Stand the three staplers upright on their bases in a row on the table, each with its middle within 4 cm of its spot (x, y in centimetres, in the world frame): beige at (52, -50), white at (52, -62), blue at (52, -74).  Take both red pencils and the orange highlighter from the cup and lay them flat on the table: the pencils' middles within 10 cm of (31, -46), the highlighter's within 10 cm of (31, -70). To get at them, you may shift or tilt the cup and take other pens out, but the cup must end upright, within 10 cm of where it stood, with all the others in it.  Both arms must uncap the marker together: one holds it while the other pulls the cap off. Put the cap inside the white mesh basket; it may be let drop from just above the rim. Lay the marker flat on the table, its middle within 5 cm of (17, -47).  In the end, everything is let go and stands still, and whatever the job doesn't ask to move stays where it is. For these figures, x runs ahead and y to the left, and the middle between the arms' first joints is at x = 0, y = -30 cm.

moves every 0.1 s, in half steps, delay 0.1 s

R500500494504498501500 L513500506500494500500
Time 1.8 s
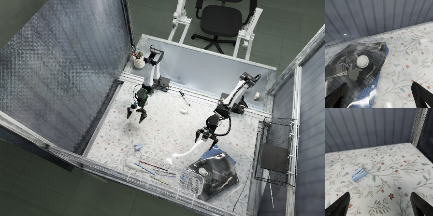C563 R446837392462528412410509542092 L558821341461551423415513552093

R502502487509496501500 L525502510501488502500
R503500473515494501500 L554504521499476503500
R503496463522490503500 L577496529496466506500
R507498466522490503500 L572486527492468507500
R512508468526488501500 L574482526490466508500
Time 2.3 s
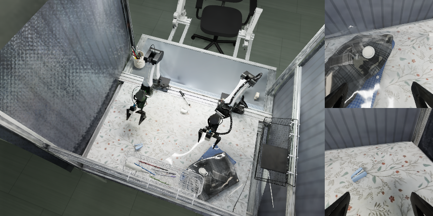C563 R446836388463533413409507541092 L566824345469552421411513544093

R515520471532486499500 L576490527490462508500
R517520470534486500500 L581496530490460508500
R516518469536484500491 L584494533488460509491
R519520470536484500491 L589496533486458509491
R517522470538484499494 L590498535486458507495
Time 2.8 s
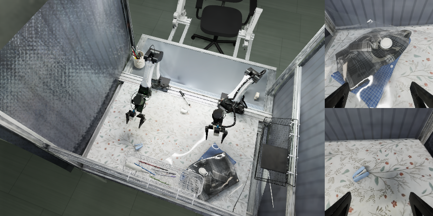C563 R446835382467545417407501537089 L578825351482549415404512527089

R519522472538482499500 L590500535486458507494
R519520472538482499500 L592502536486458507494
R520518473538482499500 L592504536486458507500
R522518473540482498500 L595508538485458506494
R525520474540482498500 L595508540485456506494
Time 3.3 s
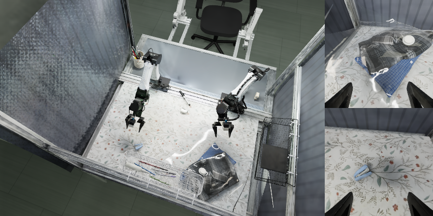C563 R447835374474562426404494528083 L596828359502542409400509502078

R524520478540482498500 L593510538487458505500
R524524483542482497500 L593508538487456505492
R522524484542482499500 L595508540487454505492
R519522487540484498500 L588508536488458502500
R521522488540482498500 L592508536490456502488
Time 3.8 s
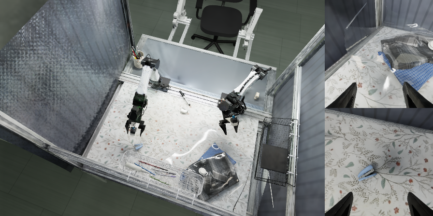C563 R449836366481576437402490518083 L612830366522535409403503478067

R519520489542482499500 L597506539490454502488
R518518491536484500500 L587504534492460501494
R521520494536484500500 L592504536492456501495
R523520498539484501500 L595504540493452498495
R518518498534486500500 L581502534495460498500
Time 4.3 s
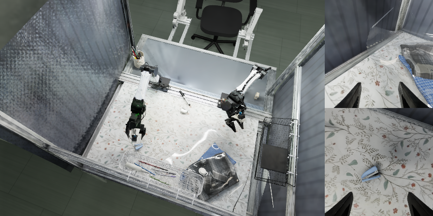C563 R451836359486586450401488507083 L626830371541531414410496456052

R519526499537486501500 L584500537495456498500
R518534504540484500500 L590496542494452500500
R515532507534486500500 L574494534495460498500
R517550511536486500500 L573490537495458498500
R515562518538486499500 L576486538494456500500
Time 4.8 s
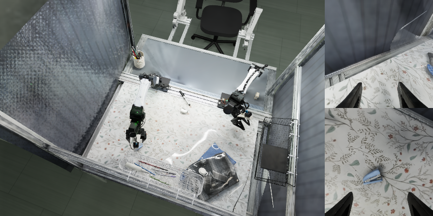C563 R453838354489592463401487498083 L640832377561532427424494435051

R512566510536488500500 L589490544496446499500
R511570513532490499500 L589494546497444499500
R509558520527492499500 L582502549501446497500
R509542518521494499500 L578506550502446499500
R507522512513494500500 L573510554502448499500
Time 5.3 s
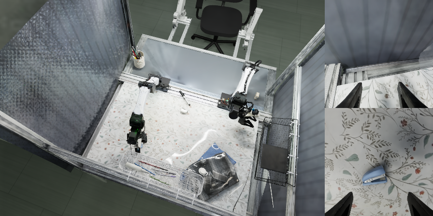C563 R453848354491597477401489491083 L656834385581534451451493413051

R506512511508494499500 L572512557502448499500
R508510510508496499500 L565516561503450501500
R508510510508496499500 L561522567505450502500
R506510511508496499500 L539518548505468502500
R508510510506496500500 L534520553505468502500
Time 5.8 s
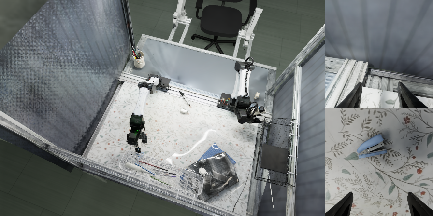C563 R453849355491597479401489490083 L670838396592536484485494401051

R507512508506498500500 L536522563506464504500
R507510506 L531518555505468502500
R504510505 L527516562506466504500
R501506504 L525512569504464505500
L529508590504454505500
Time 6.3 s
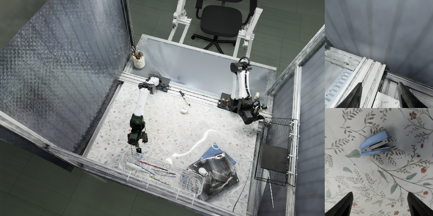C563 R455851356492598482401490488083 L677841406592539505507495400051

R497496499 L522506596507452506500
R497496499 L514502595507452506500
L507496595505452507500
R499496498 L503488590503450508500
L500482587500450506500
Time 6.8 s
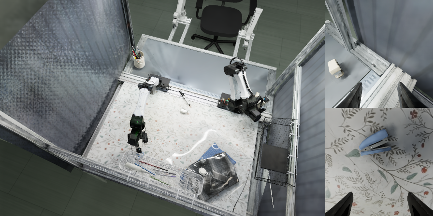C563 R454851356492598482401490488083 L682843424583542535541495409051

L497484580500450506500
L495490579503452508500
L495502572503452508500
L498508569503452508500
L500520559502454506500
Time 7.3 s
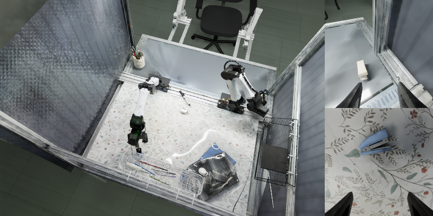C563 R454851356492598482401490488083 L682842440564546561570496429051

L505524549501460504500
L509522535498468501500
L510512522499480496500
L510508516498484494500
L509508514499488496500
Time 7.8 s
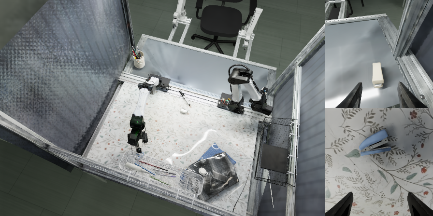C563 R454851356492598482401489488083 L682848449545548575585501448051

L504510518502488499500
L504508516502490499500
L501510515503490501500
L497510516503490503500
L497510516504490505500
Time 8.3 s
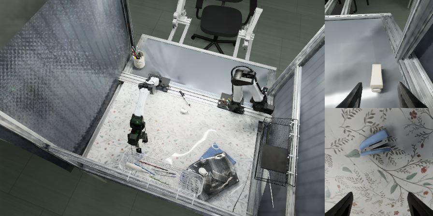C563 R454851356492598482401489488083 L684851451541549577589499454051

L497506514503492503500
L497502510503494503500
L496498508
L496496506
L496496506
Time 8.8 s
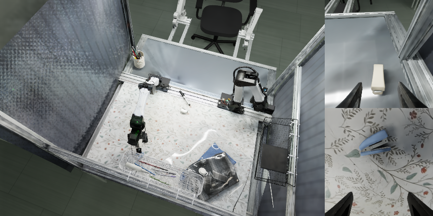C563 R454851356492598482401489488083 L684853452538549579590499457051

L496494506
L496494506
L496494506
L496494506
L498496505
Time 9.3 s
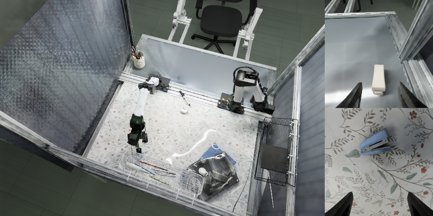C563 R454851356492598482401489488083 L684853452537549579591500458051

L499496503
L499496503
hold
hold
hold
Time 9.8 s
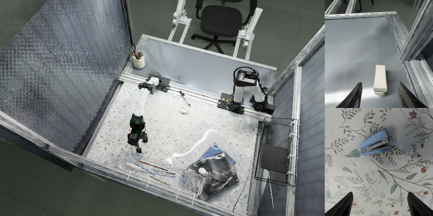C563 R454851356492598482401489488083 L683853453536549579591501458051

R501500491497496497500 L501502504
R503502484492494496500 L505508507
R506506464486486490500 L509520512501502497500
R510514447479478484500 L511530517
R516522434475474477500 L510540522503506501500
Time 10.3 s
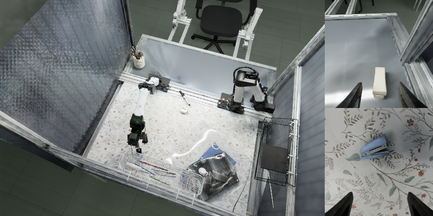C563 R455849353493597477402489486083 L684854454536548580591500459051

R516536428472472476500 L518542521500508500500
R512556440479476478500 L523538517499508498500
R512562451485480482500 L527534509498510494500
R510552464488484485500 L528526500495510493500
R509544473492488490500 L523520498493508494500
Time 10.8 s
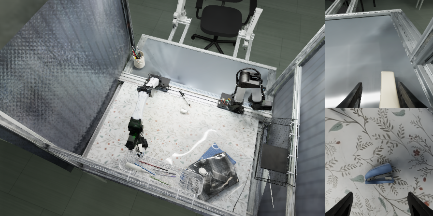C563 R457854343506593464403496475083 L684861460535546582591505459051

R506540481495492491500 L520516497493508494500
R504542488497496492500 L514518497492506496500
R504548492500496494500 L509520497493506498500
R503548497502498493500 L509518495493506498500
R504552501504498492500 L507514495493506498500
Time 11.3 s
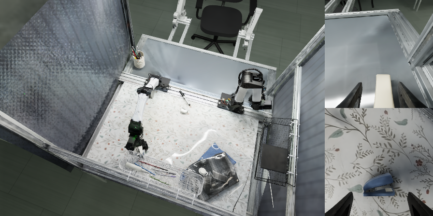C563 R457856339508591460404496472083 L687862461537546581590503457051

R505558502506498493500 L504512494493504498500
R506562504506498493500 L502512495493504498500
R507556506506498493500 L502512493493504498500
R507548508506498493500 L502512493493504498500
R507542506506498493500 L501510496496504499500
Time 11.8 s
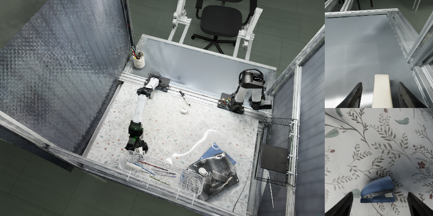C563 R457859338508591459404496472083 L687863460538546580590502457051

R507540506506498493500 L501508497
R507540508506498493495 L501504497498502501495
R507538506506498493495 L502502499500500500495
R507534506504498494492 L500498500500500500492
R505524507504498494492 L500498500500500500492
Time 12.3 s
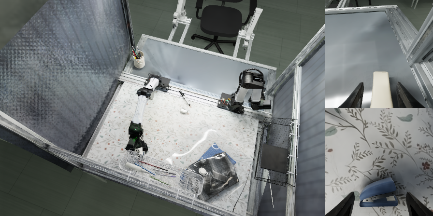C563 R458862338509591460404497472078 L687864460539548579589501455045

R501510504501498497492 L500498500500500500492
R500500500499498498492 L500498500500500500492
R496496499500500500492 L500498500500500500492
R496496499500500500492 L500498500500500500492
R496496499500500500492 L500498500500500500492
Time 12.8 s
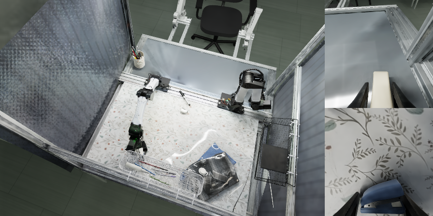C563 R459865339511592462404500471064 L687864460539548579589501455032

R497496499500500500492 L500498500500500500492
R500496500500500500492 L500498500500500500492
R500496500500500500492 L500498500500500500492
R500496500500500500495 L500498500502500499495
R500496500500500500495 L500498500502500499495
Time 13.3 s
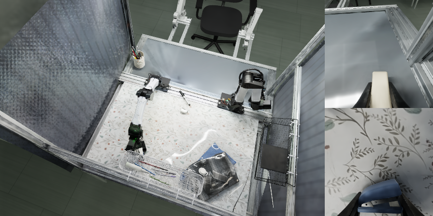C563 R458864339511592462404500471057 L687864460539548579589502455022

R500496500500500500506 L502498499502500499506
L500500500
L501498502
L501498502
R493488498495500498500 L501484496505502496500
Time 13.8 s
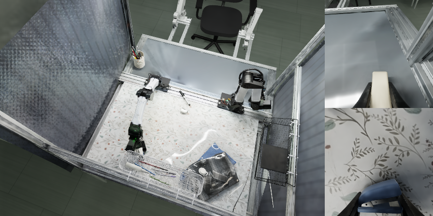C563 R458864339511592462404500471057 L687864460539548579589502455022

R486478497491500493500 L501470491511504494500
R466448500482498485500 L501440478519510489500
R448422502473498480500 L498420467529514485500
R439408514470500483500 L493422458531518485500
R441394526472504487500 L490432457531520486500
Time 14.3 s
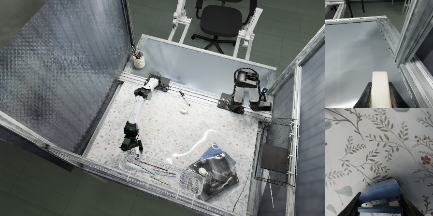C563 R452863341518589459404507472057 L689856454549539578585499447022

R461392523472502493500 L489448466526516490500
R475400530478504499500 L491458463522518490500
R481422547487506505500 L492468456519520489500
R484440555494508507500 L494472455515522488500
R481450564495510508500 L494478455512522487500
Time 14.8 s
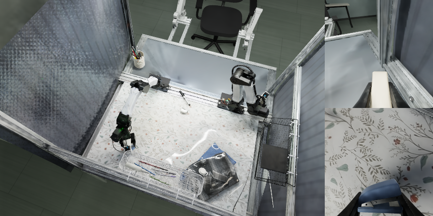C563 R443854350520586453403510477057 L688848443565526571573502432022

R470452570496514512500 L492482454510524488500
R468454576497516514500 L491486452509526488500
R464456575495516517500 L489490453509526490500
R466460574496518518500 L486494456509526490500
R465468579498518518500 L484498457510528492500
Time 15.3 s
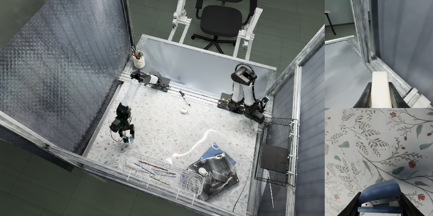C563 R440851366516588455402510485057 L688846431580519556558500418022

R468478580500518517500 L482498457508528493500
R469486579500516517500 L482498456506528493500
R472492581502516516500 L481498454504528492500
R476506573501514515500 L479498454504530494500
R477514560501512515500 L478496457504528494500
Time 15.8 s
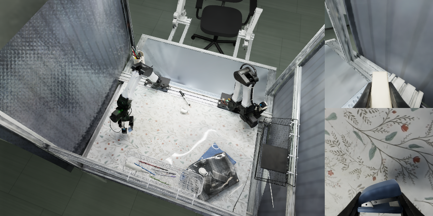C563 R436853383508591459400507496057 L685846419592516537537500407022

R480518546499510515500 L481496465504524494500
R482512532498508513500 L485498476504518494500
R483506519497506514500 L485496478504516494500
R484500508495504515500 L484498480504516494500
R485500506494504513500 L485498482503514497500
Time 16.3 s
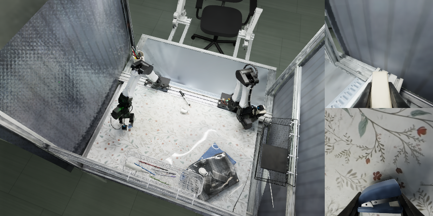C563 R435861392505592462400506501057 L681846411597514521521500402022

R488500507494504513500 L489498487503510497500
R489502506495504510500 L490496491503508497500
R489502506495504510500 L491494488503508497500
R489502506497504510500 L490494484502510495500
R489506506497504510500 L492492484502510495500
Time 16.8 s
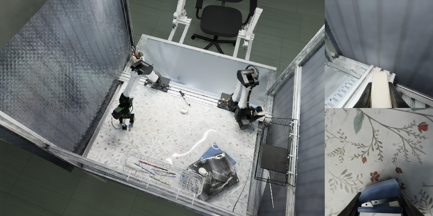C563 R434864392503592461400503502057 L679847407598514513513500401022

R490504508499504509500 L494492489502506495500
R492502507498504507500 L498492494
R493500509500504506500 L500494500
R495500510502504506500 L500494500
R495500510502504506500 L500494500
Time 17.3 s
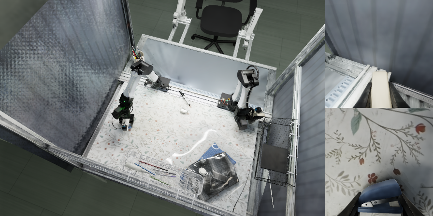C563 R433864392501591460400502502057 L678847406599513509509500400022

R495500510502504506500 L500494500
R498500511 L498494501
R500500511 L498496501
R499500509
R500500506
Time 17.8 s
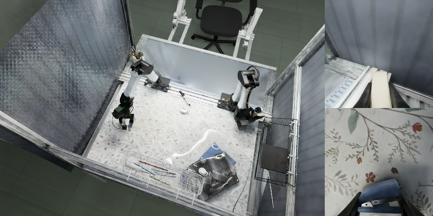C563 R433864393498591459400499503057 L678846406599512509509501400022

R502500506
R504500505
R503500503
R503500503
hold
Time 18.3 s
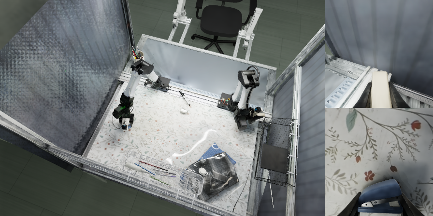C563 R432864393497592460400499504057 L678846406599511510510501400022

hold
hold
R502500499499498498519 L484502474501516502500
R502500499499498498519 L466502448501532502500
R501498497497498499512 L470502453501528502500
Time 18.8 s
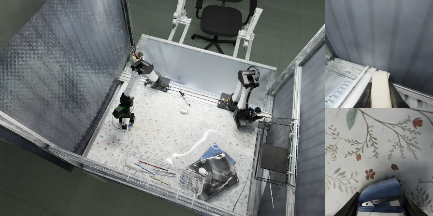C563 R433865394498592461400499504069 L676846403599511505504501400022

R498498494 L464500454499530503500
R497496492 L457500447499532504500
R497496491 L459500453501530504500
R498484494498498501500 L456500454502528506500
R499472496 L450504457505532507500
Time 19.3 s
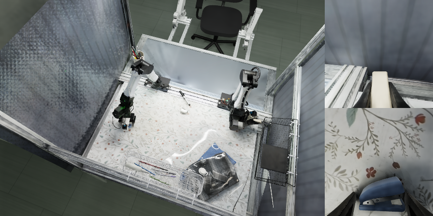C563 R433865394499592462400500504075 L668845392597511481480500402022

R499468496 L454506462505528507500
R496446495505500502500 L450506463503528509500
R491426493508500504500 L442504459505530509500
R491426493510500505500 L442504459505530509500
R496432495517500505506 L439504463508530510500
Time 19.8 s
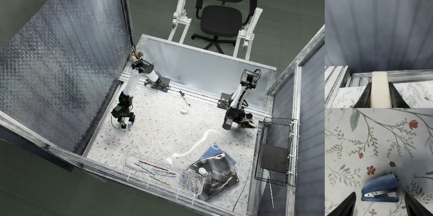C563 R432859394499593464400500504075 L656844382590513459459500409022

R502446499526502501506 L436504464510530509500
R506454498528500500500 L431502462510530509500
R508468497532500499500 L427500463510530509500
R513490506539502496500 L426502467513530506500
R514496508541504496500 L423504469517530505500
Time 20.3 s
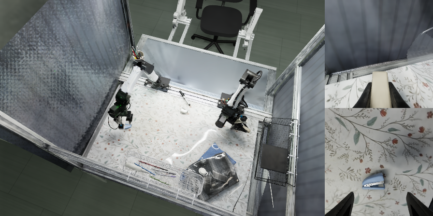C563 R429845390495595470400495503080 L642842374579516441440499420022

R514496510539504496500 L419504470517530505500
R513492512537504497500 L417504471517530505500
R511492513537504497500 L416504473518530502500
R512502515531502497500 L440508482515520501500
R515512518533502496500 L436508481514520503500
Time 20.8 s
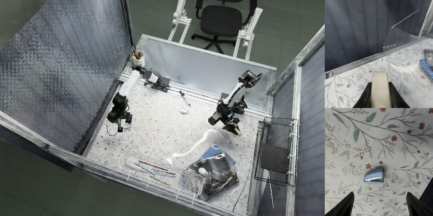C563 R429840388495599486400495503080 L625840368565520427425503434022

R518520521537502495500 L429506481514522503500
R516520515539502496500 L413504479514526503500
R516520513533502496500 L432506482512520504500
R518528521533502496500 L430508483512520504500
R518536525533502496500 L424510485512522504500
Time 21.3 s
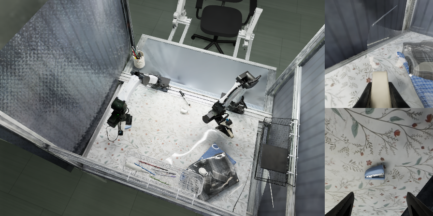C563 R430841388496600500400496503080 L612839365555524420417508445022

R515544524533500496500 L406508483512526504500
R513540519528500496500 L424508485510520505500
R513538517525500497500 L425508487510520505500
R509534514521500499500 L421508487512522504500
R510536511519500499500 L404508488514526503500
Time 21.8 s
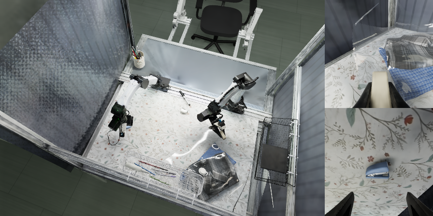C563 R431846390499599511400499503080 L599839363545527415411510456022

R510534509516500498500 L421508488510520505500
R510532509516500498500 L422508490510520505500
R510528509515500499500 L417510490512522504500
R510528509515498499500 L402510489513524506500
R510526509515498499500 L418508492511520507500
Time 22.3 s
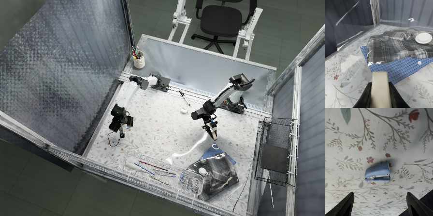C563 R431849391500599515400499504080 L583840361533531411406514470022

R510524509513498500500 L418508492511520507500
R510524509513498500500 L414510493512522504500
R509522507513498500500 L399508492513526506500
R509520507513498500500 L417508494511522507500
R509520507513498500500 L417506494511522507500
